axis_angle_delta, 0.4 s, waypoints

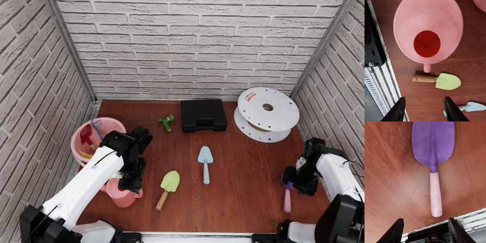R 182 -370 103, -2 2 -100, -48 -88 -1, 56. L 168 221 177, 0 -1 -100, 100 -8 0, 50. Camera -124 69 885, 63 -1 -78, 0 -100 2

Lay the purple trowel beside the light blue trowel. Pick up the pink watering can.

right position: -0.6 -1.6 0.5; rotation: -0.21 -0.20 0.96 5.6; gripper: 5.6
left position: -0.1 0.0 0.0; rotation: 0.18 0.67 0.72 0.6
